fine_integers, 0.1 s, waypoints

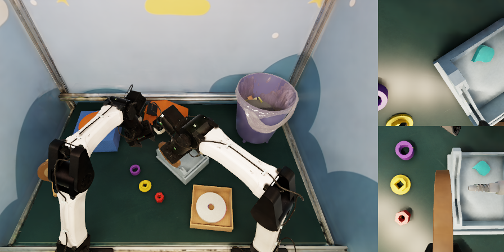R 297 3 226, 33 30 -90, 71 -71 2, 12. L 408 118 135, 9 -29 -95, 29 -91 30, 57. Camera -133 -43 882, 64 -2 -76, 0 -100 2
29710,284,22606,-26939,-11195,-6384,1186,40800,11839,13477,28062,4316,724,5670

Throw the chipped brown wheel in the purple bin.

28694,-3712,27606,-26910,-10657,-7941,0,42792,9831,12477,26968,6346,497,5626
